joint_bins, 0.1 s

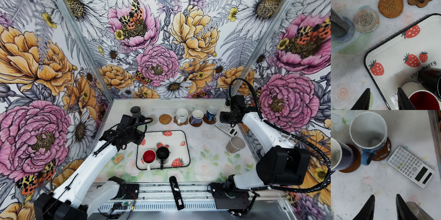R joints -4 89 75 -50 2 5, 373 -336 173, 44 -7 -89, -17 -99 0, 32. L joints -18 64 54 -48 4 9, 265 202 171, 48 -24 -84, -47 -88 -2, 39. Camera -65 58 794, 65 -1 -76, -1 -100 0

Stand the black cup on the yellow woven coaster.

124 124 125 129 125 124 88 123 129 128 128 128 127 110
